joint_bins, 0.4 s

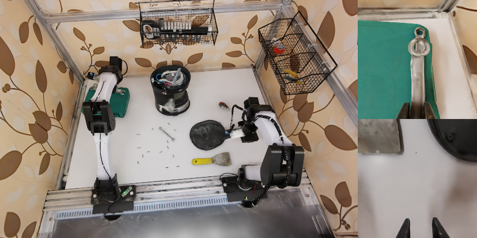R joints -8 73 50 -66 1 -100, 192 -327 89, 1 0 -100, 100 6 1, 24. L joints -5 139 132 -60 -34 -78, 560 359 120, 36 54 -76, 93 -24 27, 14. Camera -190 -1 956, 52 -2 -86, -8 -100 -2

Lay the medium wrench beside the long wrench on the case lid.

128 128 128 128 128 128 66 128 129 120 138 128 128 0
